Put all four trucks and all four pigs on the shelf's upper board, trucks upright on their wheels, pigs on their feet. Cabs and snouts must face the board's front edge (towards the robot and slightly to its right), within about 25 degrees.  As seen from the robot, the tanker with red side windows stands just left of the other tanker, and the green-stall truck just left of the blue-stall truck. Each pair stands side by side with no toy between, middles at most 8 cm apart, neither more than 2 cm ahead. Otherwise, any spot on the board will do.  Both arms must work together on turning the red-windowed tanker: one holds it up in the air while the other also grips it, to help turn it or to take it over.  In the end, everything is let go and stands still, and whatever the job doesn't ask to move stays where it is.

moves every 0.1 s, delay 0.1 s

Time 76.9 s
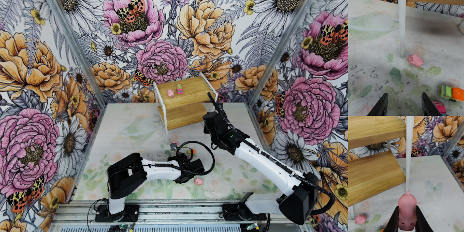C550 R553653372513551585599496487023 L504701349477554581595493532043

R483449515503481504500 L523506478502504509500
R483458512503484505500 L515506481502503509500
R480464514502482504500 L514506481502503510500
R479470515501481503500 L513505482502502510500
R478466518502481503500 L515505482503503510500
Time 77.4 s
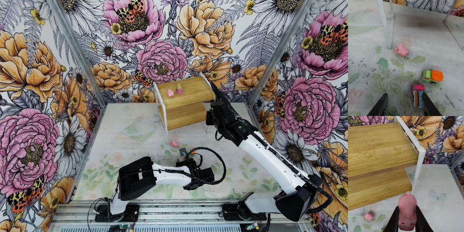C550 R551640379500552586600496502023 L516701343481552583596492527043

R479465515503482504500 L513506482502503510500
R480468512504484505500 L506508486502503511500
R482473510504485505500 L501510492502502511500
R483476509504487505500 L498511495503502511500
R484477508504488505500 L497511496502501510500
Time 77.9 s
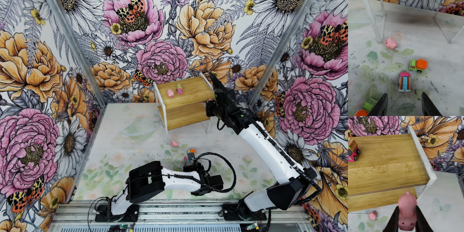C550 R548634385489552585599497514023 L524702338484551584597492524043

R485476507504490505500 L497509496502501510500
R487476506505490505500 L498508496502501509500
R487476506505491505500 L498508495502502509500
R488476505505491505500 L497509495502502510500
R488476505505492505500 L496509496502502510500
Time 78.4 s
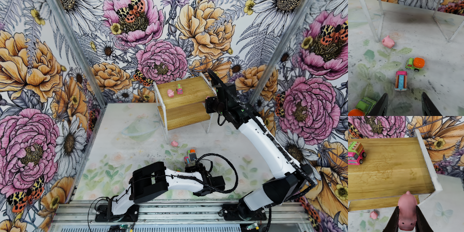C550 R547633388484553583598497521023 L526703338484550585597492523043

R489478502505493506500 L495508496502502510500
R490480500505494506500 L493507496502502510500
R490481499505495505500 L493506497502501509500
R491480500506496505500 L493506497502501509500
R491480500506496505500 L492506497502501509500
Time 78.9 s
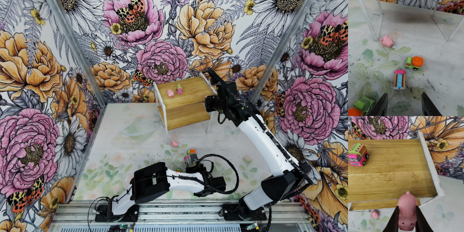C550 R546632389481554582597497524023 L527704338483550585597493523043

R492481500506496505500 L492506497501501509500
R494483501505497504500 L494503498501501506500
R496486500505498503500 L495502499501500504500
R498489500504500502500 L497501500
R500494499 L498502500
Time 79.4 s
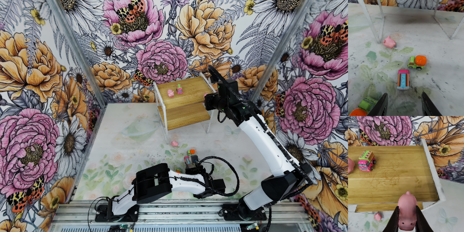C550 R544628390477550584596500527023 L525705337481547586598500522043

R501497498 L499502499
R502498498
R502499498
R501500498
R501502499
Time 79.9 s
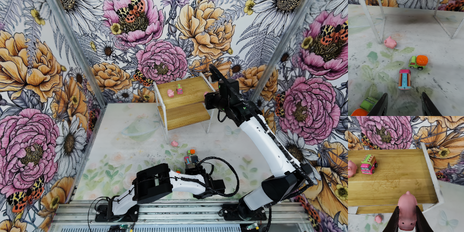C550 R544626389476548584596500527023 L525705337480547586598500522043

R501503500
R501504500
R500504500
R500504500
R501503500
R501502500
hold
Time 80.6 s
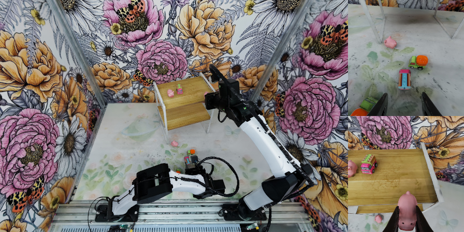C550 R544627389476548584596500527023 L525705337480547586598500522043

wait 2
R496500514 L498509509
R492500529 L497518518
R490500533 L497520518
R488506539 L498519521
R489511540 L501514520
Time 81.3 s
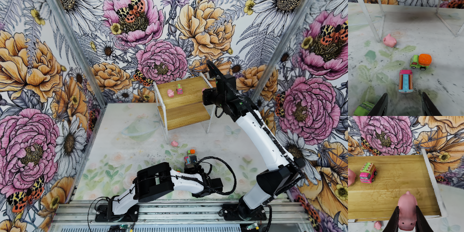C550 R541626397477547585596500526023 L523710341480547586597501522043

R488508541 L503511518500500498500
R488512539 L501510516
R489516536497498499500 L500510514
R491518529497498499500 L499509511
R493519523497498499500 L500508509
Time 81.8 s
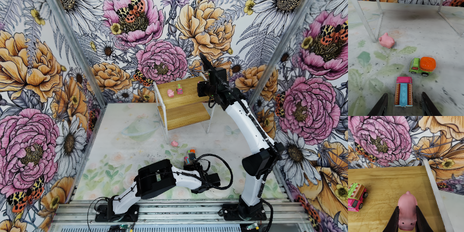C550 R537628412478546586597500525023 L523714345480547586597500523043

R495518516497498499500 L500505507499500500495
R495514512498497499500 L500503505499500500495
R496510510 L500502505499500500492
R496509510 L500502504499500499492
R496508509 L500502504499500499492
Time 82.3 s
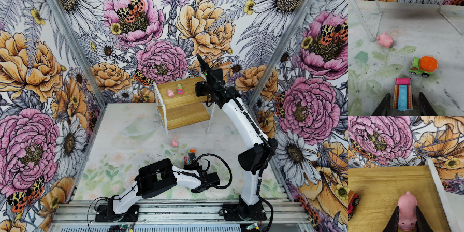C550 R537632415478548585597500526023 L524715346480547586598501522032

R497507509 L499502504499500499492
R497506508 L499502502499500500492
R497506508 L500501500499500500492
R497506508 L501501499499500500492
R497507508 L501501499499500500495
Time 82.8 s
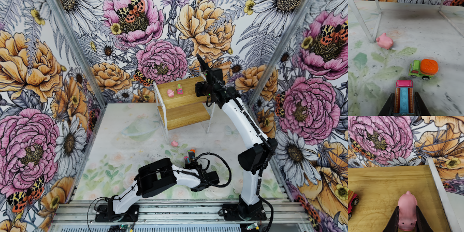C550 R537632415477548584597500526023 L523715347480546586597500523024

R497505507500499500522 L501494499499501500495
R498501504501499500522 L500486499499501500506
R498497502501500500513 L501477495498508500500
R499495500 L502468492498515499500
R502493493 L504458488498521497500
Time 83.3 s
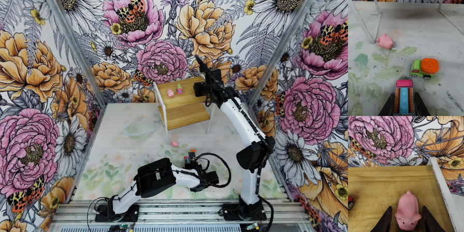C550 R536633417476548585596500527044 L521714346482548586598505517024

R504495486 L513450488500525494500
R507491473498498500500 L518450489501526493500
R510484460498497500500 L519454488501526494500
R511476457500496500500 L519462489502523495500
R510476451501492500500 L519464490502521495500
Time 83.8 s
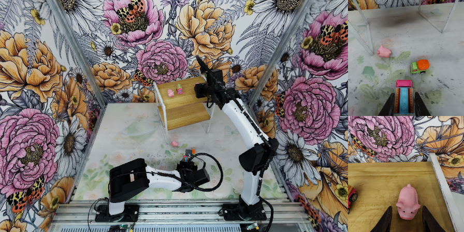C550 R538631411475549583596500529044 L520701342506551586599504490024

R507487448499487499500 L517464490502521495500
R505500447497484498500 L516462490502520494500
R504504448498482499500 L514459491502520493500
R503507447498481499500 L515457491502521492500
R502506448500481500500 L513460492502520493500
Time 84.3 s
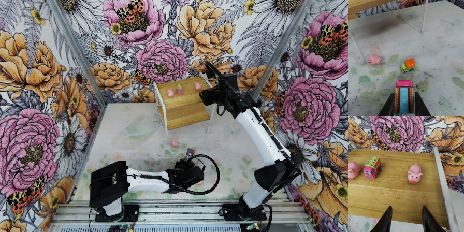C550 R541630393462551577590500545044 L522693338526553581594505466024

R500505449501480501500 L511460493502520493500
R500507449502480501500 L511461494502520493500
R500509450502480501500 L510461493502520493500
R500511450502479501500 L510460493502520493500
R500513450502479501500 L510461492502521493500
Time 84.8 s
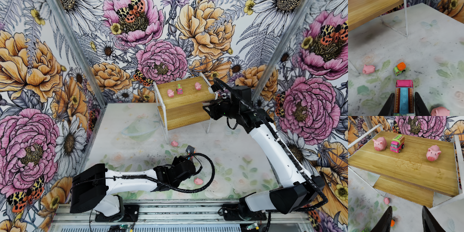C550 R543633376445550567578500563044 L523683337544553572584503446024

R500515449501479501500 L509463491502521494500
R498512462500484501500 L508471492502516494500
R498513461500484502500 L508472492502516494500
R500518457499483501500 L508470492502517494500
R503525450498481501500 L506466493503519494500
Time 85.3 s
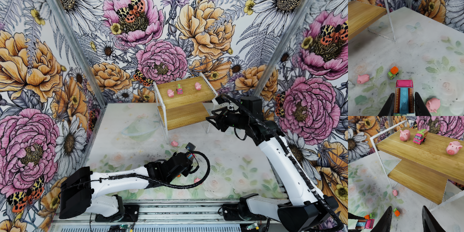C550 R545636362433546558564498577044 L523678335557554562573503431024

R501518459498485501500 L507465494503515493500
R500520456497484502500 L509463493503516492500
R500525453496482502500 L510461492503517491500
R502531447495481501500 L510455494504519490500
R500525455494484501500 L511453495505516489500
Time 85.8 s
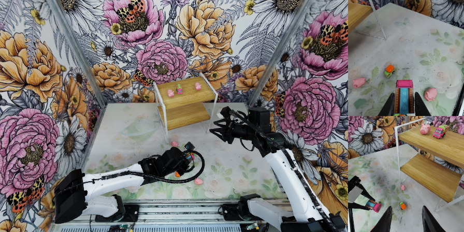C550 R547641350423543547551495586044 L522677334564558550560502420024

R498525454494483502500 L513450494505517488500
R498529451494481503500 L514451493505519489500
R500534447493480503500 L512451493505520489500
R498526455493484503500 L512454494505516489500
R492524459493483503500 L512456492505517489500
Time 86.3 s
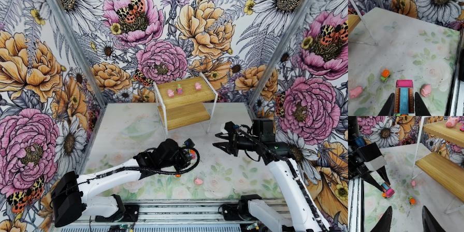C550 R549648338416542534535493594044 L523671334573557537546500411024

R488524463492483504500 L511457492505518490500
R487526464491484504500 L511456494505517490500
R488523467491486504500 L511458494506516490500
R490517472491489503500 L513462492505521490500
R493512477491493503500 L513465492504525491500
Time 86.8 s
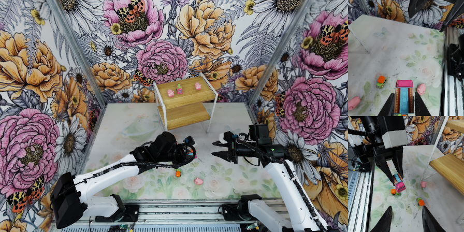C550 R546653332412541522521492597044 L524666332580555524530498405024

R495510480491495503500 L512467494504521491500
R496510481490496503500 L514467491505523491500
R496509482490496502500 L515468487505526491500
R496509483490496502500 L516470490504527491500
R497508485491497502500 L515473490504527491500
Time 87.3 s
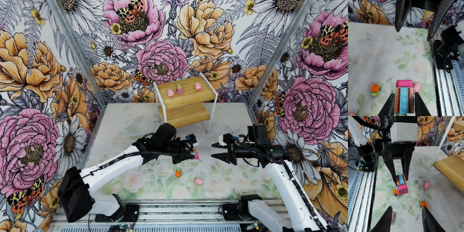C550 R545654330411541519518494598044 L527664332584554504507496400024

R499506488493498501500 L513476488504525491500
R500503493496499501500 L510476488504519491500
R500501496 L507476490504513491500
L506475493504508491500
L506474496504506491500
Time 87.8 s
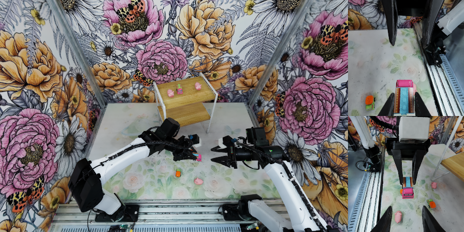C550 R545655326410540515516501599044 L529664330584554488489496401024

L506474498504505491500
L506474498504504492500
L505477499503503493500
L504484499502502495500
L502491499502501496500
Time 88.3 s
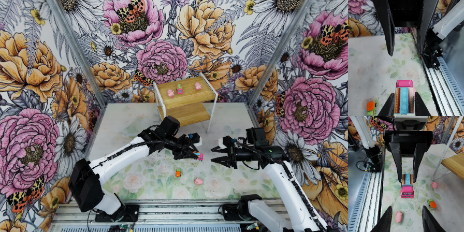C550 R545655326410540515516501599044 L530659329586549486485498401024

L501494500
L500496501
L499498500
hold
hold
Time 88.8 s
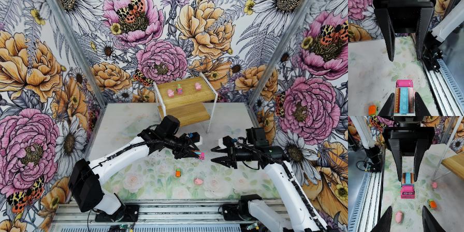C550 R545655326410540515516501599044 L531658329587547486484500401024

L499502500
L499504500
L499505500
L499505500
L499505500
L499504500
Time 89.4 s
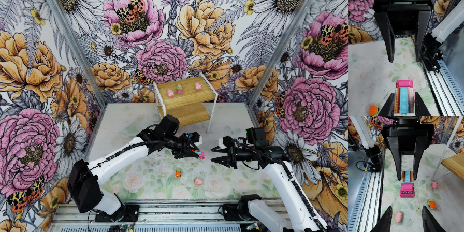C550 R545655326410540515516501599044 L530657329587547487484501401024

L500503500
hold
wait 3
R491503502
R485506504
R482507505
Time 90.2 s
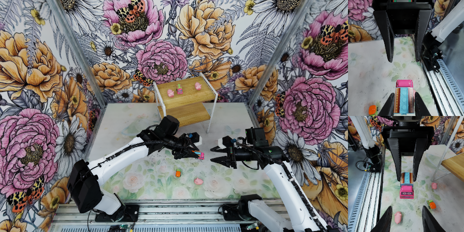C550 R542657326409540512514500599044 L530658329587547486484500401024

R488504509500503499500
R491502511500505499500
R492501511501505499500
R491502509500504499500
R493501509501504499500
